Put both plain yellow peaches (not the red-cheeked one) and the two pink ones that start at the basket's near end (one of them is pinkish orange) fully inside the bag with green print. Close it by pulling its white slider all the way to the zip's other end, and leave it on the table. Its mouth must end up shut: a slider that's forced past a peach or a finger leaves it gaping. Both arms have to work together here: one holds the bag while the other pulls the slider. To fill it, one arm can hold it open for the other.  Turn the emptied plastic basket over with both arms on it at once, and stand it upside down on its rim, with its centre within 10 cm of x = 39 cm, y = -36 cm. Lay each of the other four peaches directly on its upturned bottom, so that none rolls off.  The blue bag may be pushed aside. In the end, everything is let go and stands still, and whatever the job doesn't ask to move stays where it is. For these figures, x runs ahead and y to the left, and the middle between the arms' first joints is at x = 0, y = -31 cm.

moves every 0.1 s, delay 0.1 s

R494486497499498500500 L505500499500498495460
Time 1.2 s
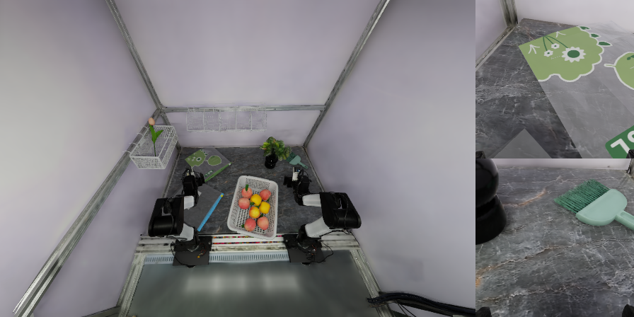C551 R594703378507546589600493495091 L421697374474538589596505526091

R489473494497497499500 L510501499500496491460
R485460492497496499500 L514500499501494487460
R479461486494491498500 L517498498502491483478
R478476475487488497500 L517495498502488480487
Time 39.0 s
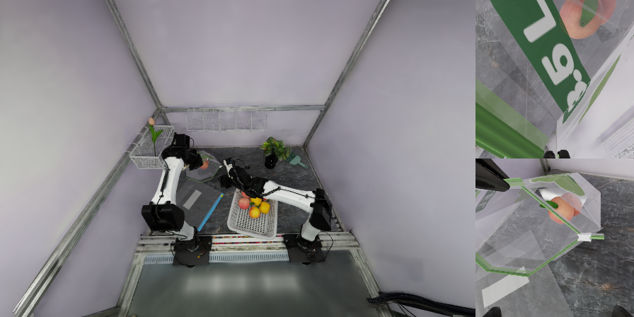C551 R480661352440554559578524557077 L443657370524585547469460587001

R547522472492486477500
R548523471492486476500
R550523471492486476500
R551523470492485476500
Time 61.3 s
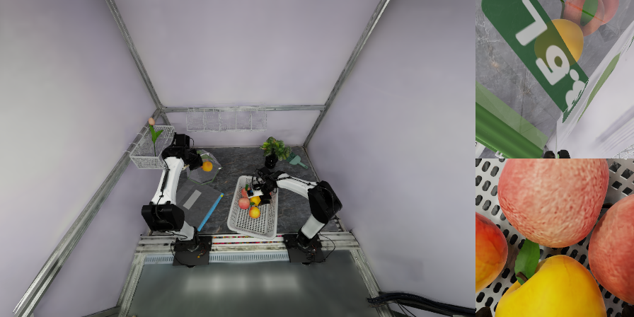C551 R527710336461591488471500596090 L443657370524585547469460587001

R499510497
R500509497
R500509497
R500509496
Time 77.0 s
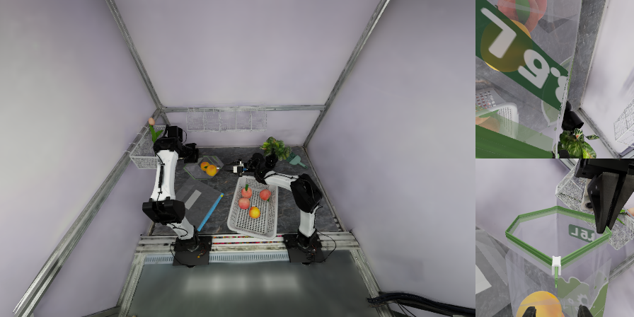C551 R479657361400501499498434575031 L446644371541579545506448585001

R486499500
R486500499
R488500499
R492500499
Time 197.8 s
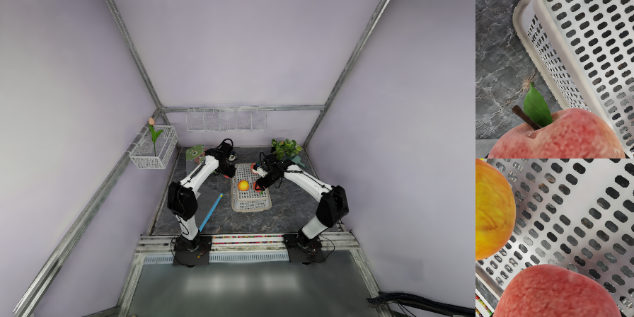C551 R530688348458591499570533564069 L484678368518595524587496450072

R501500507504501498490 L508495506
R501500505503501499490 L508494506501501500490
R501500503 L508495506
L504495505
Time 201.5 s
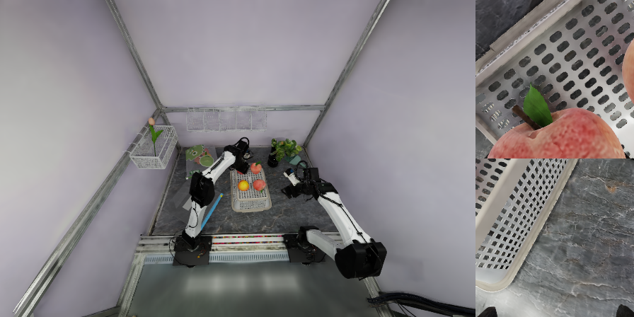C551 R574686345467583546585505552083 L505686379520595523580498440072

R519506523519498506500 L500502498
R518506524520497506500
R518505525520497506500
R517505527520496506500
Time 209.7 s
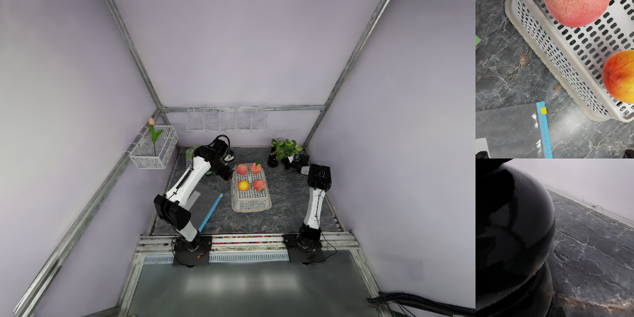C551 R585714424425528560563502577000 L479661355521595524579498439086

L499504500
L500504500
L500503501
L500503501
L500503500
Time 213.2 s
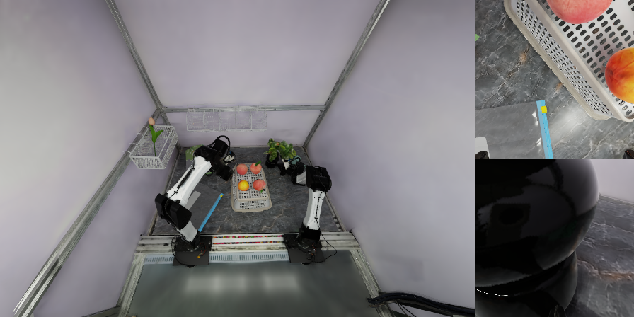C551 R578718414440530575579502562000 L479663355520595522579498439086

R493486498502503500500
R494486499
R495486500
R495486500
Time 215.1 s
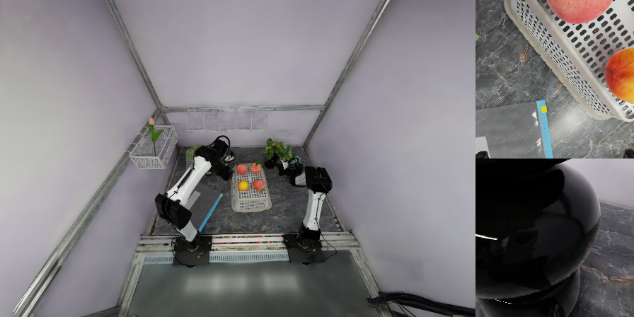C551 R575715411444530577581502558000 L479663355520595522579498439086

R492499495
R493499495501502500500
R493498496501503500500
R493498496501503500500
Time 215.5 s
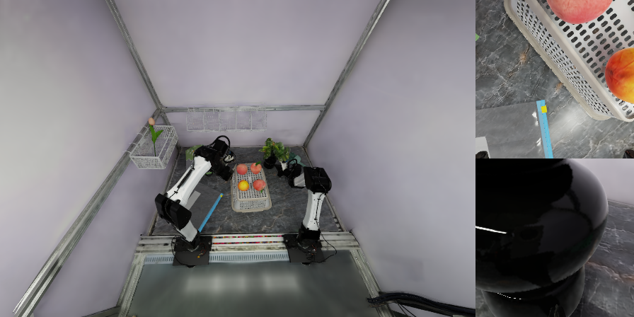C551 R573715410445530578582502557000 L479663355520595522579498439086

R495498498
R498498499
R500498500
R500498500
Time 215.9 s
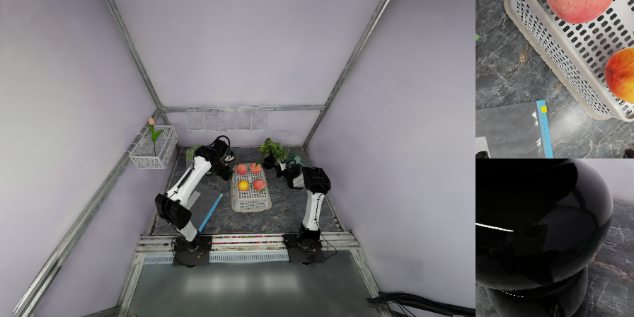C551 R571715409446530579583502556000 L479663355520595522579498439086

R500498500
R501498500
R500498500
R500498500
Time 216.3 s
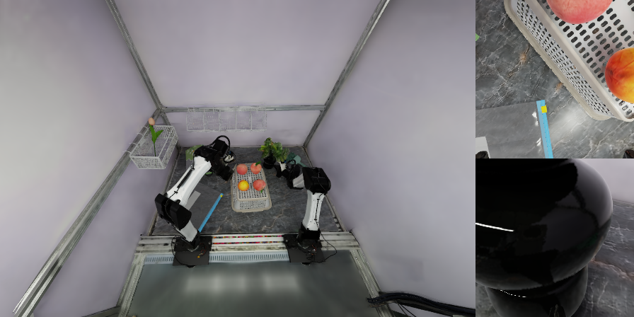C551 R571715409447530579583502555000 L479663355520595522579498439086

R500498501
hold
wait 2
R498499493501501500500
R496499486501503500500
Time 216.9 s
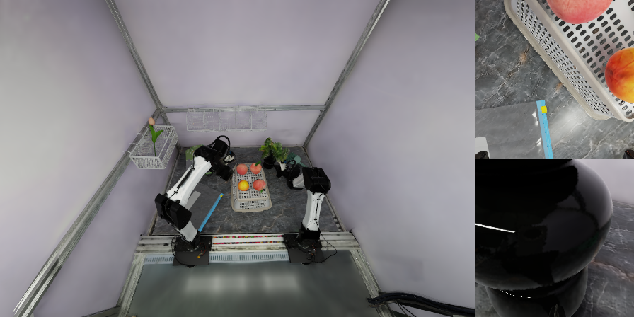C551 R571715409447529580584502555000 L479663355520595522579498439086

R489499482500506500500
R485499484501509500500
R483497492501512500500
R485498498501514500500
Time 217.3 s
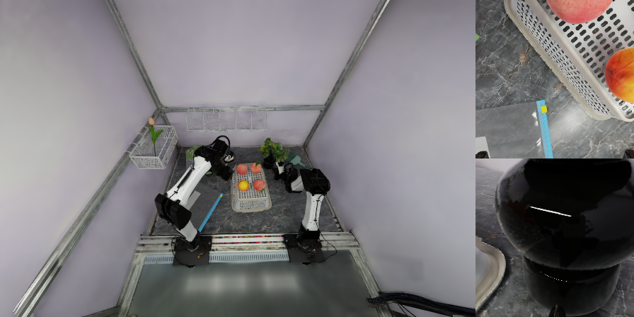C551 R565715402448530580584502554000 L479663355520595522579498439086

R495498503501513500500
R499498506501513500500
R501499508501512500500
R501500507500511500500
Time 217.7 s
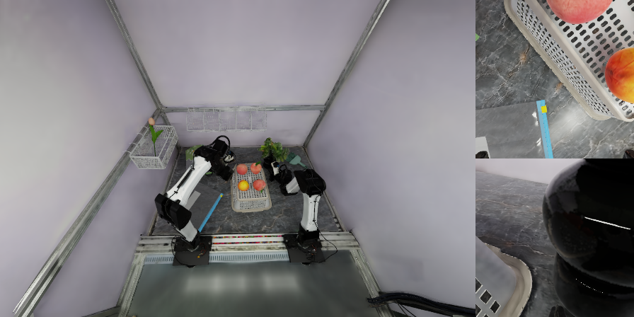C551 R558714401454529584588501547000 L479663355520595522579498439086

R504501509500509499500
R508501511500507499500
R511501511500506500500
R511502511500505500500
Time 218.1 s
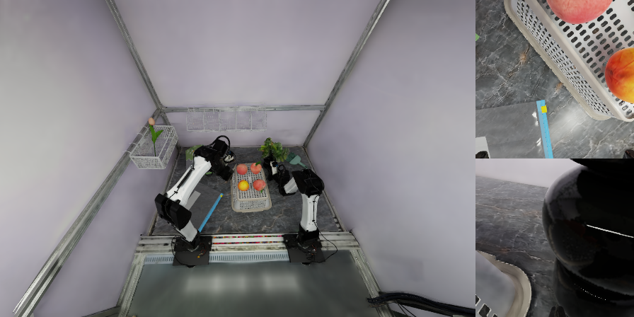C551 R557713402459529587590501543000 L479663355520595522579498439086

R511505511499504500500
R512506512499503499500
R513507512498503499500
R513511509497503499500
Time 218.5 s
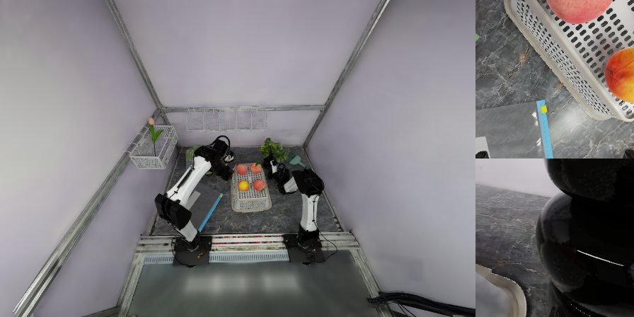C551 R557710405460525588591500542000 L479663355520595522579498439086

R512515506496503499500
R510516504495502499500
R510516504495502499500
R510516504495502499500
R510516503496503499500
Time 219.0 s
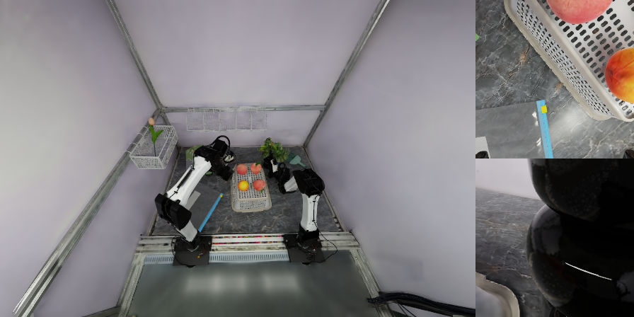C551 R558710406459525588591500542000 L479663355520595522579498439086

R509515503496503499500
R508515501496503499500
R507513500496503499500
R505507501498502499500
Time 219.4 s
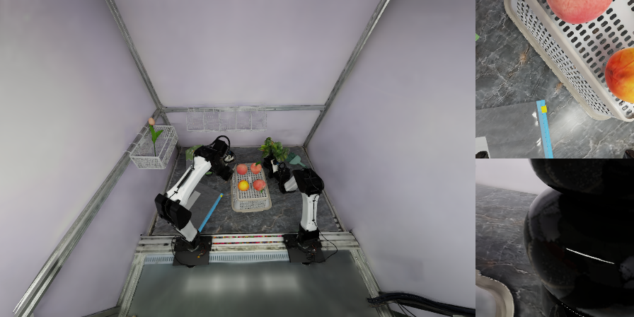C551 R559713406460528587591501541000 L479663355520595522579498439086

R503501501
R502498501
R502498501
R501498501
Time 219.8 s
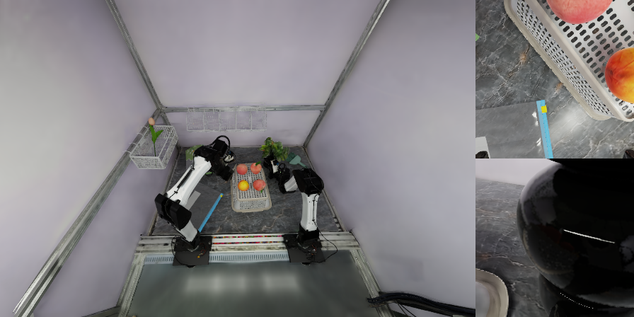C551 R559715406461530587591502540000 L479663355520595522579498439086

R501497501
R500498501
R500498501
R500498500
R500497501
R500498500
R500498500
R500498500
R500498500
R500498501
R500498500
R506498488501500500540
R512498475501500500540
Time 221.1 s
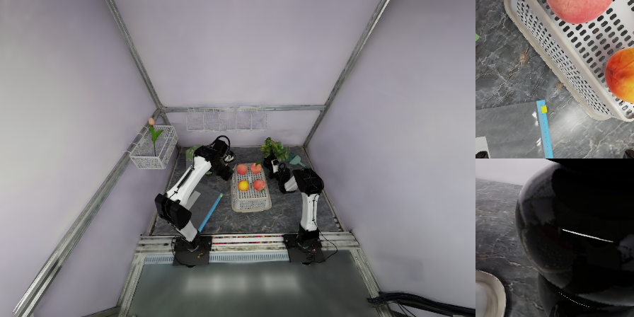C551 R560715406461529587592501540015 L479663355520595522579498439086

R519498465500501500535
R520491463501500500511
R517482466503499501506
R517481467504499501500
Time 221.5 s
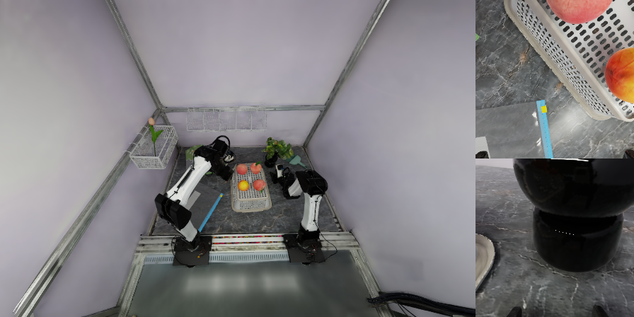C551 R569718396467534588594501534050 L479663355520595522579498439086

R517482468504499501500
R516484468503498500500
R506485479503496501500
R504485481503495501500
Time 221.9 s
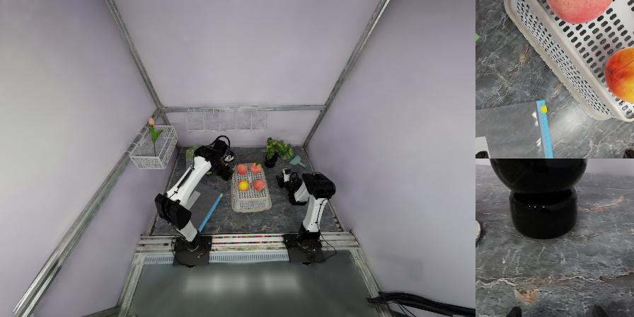C551 R580716386474534591596501527050 L479663355520595522579498439086

R502487481503495501500
R503490477501496501500
R498490483502495501500
R496489487502494501500
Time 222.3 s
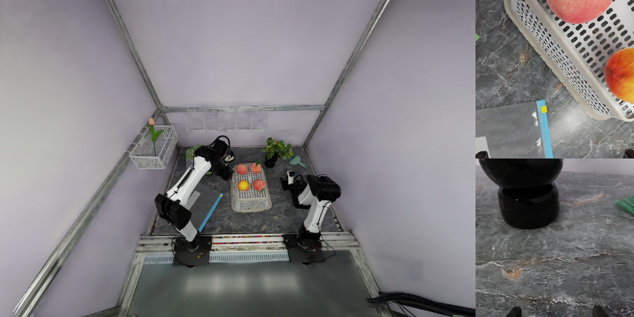C551 R585715381477534591597501524050 L479663355520595522579498439086

R495490488502494501500
R496492487501494501500
R495493487501494501500
R493493488501494501500
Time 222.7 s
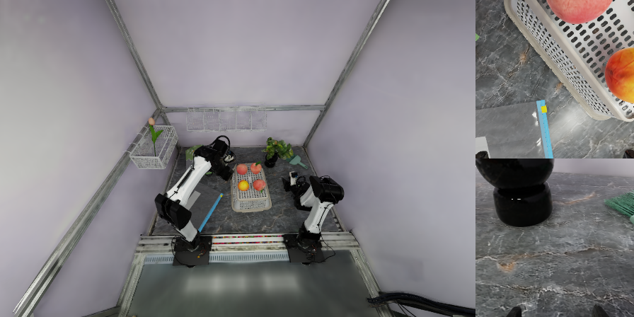C551 R588714379478533592597500523050 L479663355520595522579498439086

R493493488501494501500
R493492489501494501500
R493493489501494501500
R491494491501494501500
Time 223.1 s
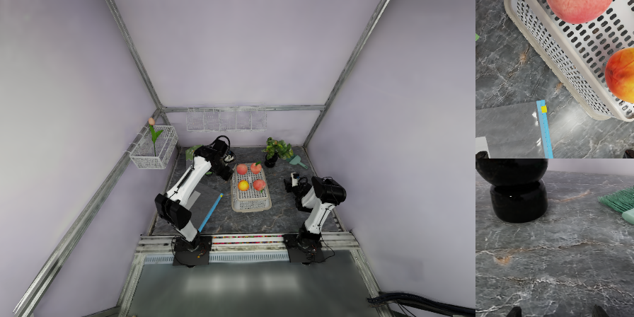C551 R590713377479533592597500522050 L479663355520595522579498439086

R488495492501494501500
R487495494501494501500
R487495495501494501500
R487495495501494501500
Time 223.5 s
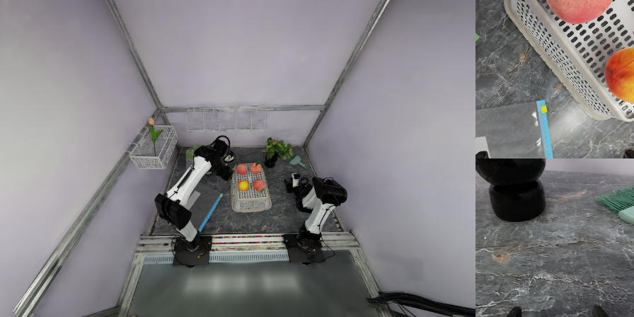C551 R591713376479533592598500522050 L479663355520595522579498439086

R487495495501494501500
R489495496501494501500
R492496498501496501500
R495499499500497501500
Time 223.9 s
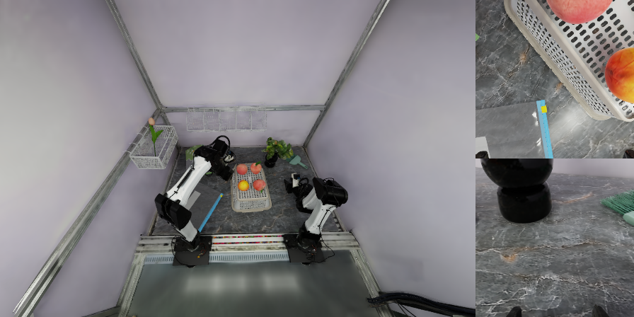C551 R589711375476532592597500526050 L479663355520595522579498439086

R497501499
R498501499
hold
hold
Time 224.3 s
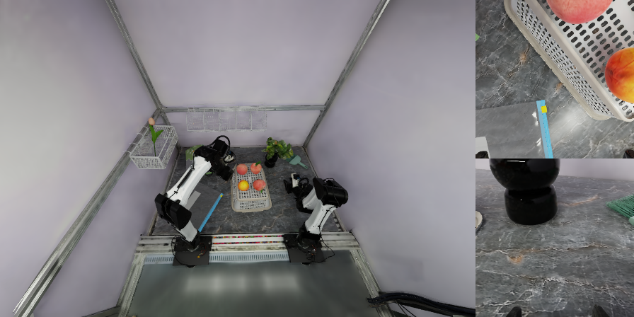C551 R588711375474532591596501527050 L479663355520595522579498439086

hold
hold
hold
R500502500
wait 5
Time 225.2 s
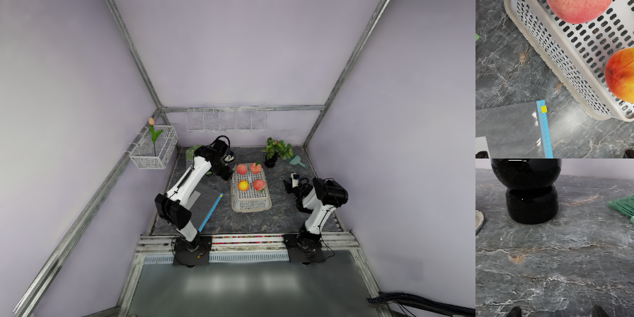C551 R588711375474532591596501527050 L479663355520595522579498439086

hold
hold
hold
hold
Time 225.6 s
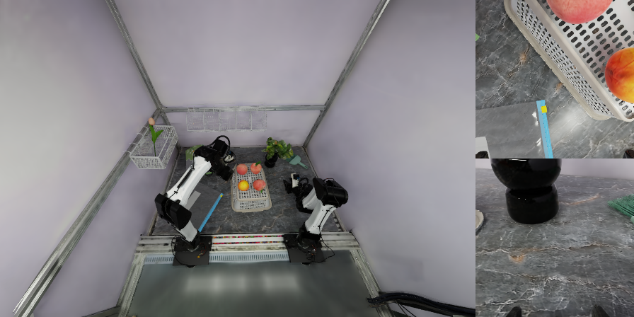C551 R588712375474532591596501527050 L479663355520595522579498439086

done
